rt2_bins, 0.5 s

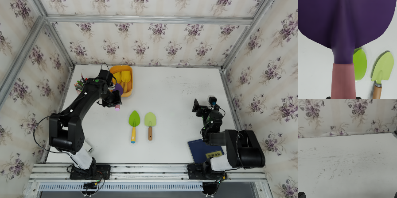R 370 -316 129, 98 -5 -19, -6 -100 -5, 89. L 344 177 138, 13 -34 -93, 20 -91 36, 21. Camera -94 24 940, 51 -2 -86, 0 -100 2

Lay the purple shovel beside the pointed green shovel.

0 128 128 128 128 128 128 0 37 133 100 181 122 99 255
